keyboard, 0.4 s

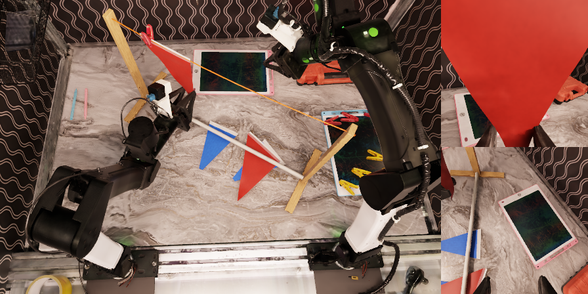R 119 562 448, -56 72 41, 51 -8 85, 41. L -94 677 421, 50 0 86, 84 -25 -49, 34. Camera 866, -1 93 37, 100 1 0

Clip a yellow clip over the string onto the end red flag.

R> d40 f24 s9 k3 l6 L> a7 r1 w4 x6
